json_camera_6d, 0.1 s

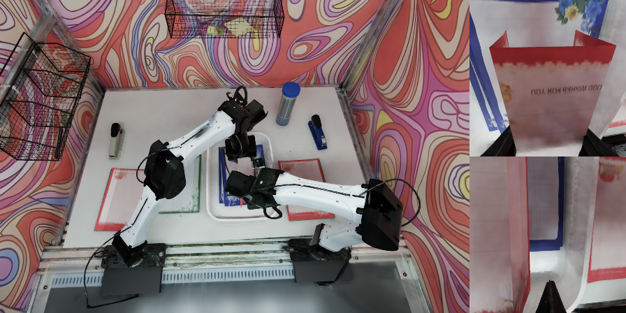R 95 133 830, 13 17 98, 98 -16 -10, 0. L 32 9 901, 16 54 83, 99 -15 -9, 50. Camera 900, 1 -49 -87
{"right": {"position": [0.095, 0.133, 0.830], "rotation": [-0.137, -0.973, 0.187, 0.982, -0.158, -0.103], "gripper": 0.000}, "left": {"position": [0.032, 0.009, 0.901], "rotation": [-0.072, -0.830, 0.553, 0.985, -0.146, -0.092], "gripper": 0.050}}

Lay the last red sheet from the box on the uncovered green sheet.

{"right": {"position": [0.099, 0.133, 0.821], "rotation": [-0.128, -0.973, 0.192, 0.984, -0.149, -0.101], "gripper": 0.000}, "left": {"position": [-0.058, -0.031, 0.847], "rotation": [-0.070, -0.879, 0.472, 0.979, -0.152, -0.138], "gripper": 0.045}}
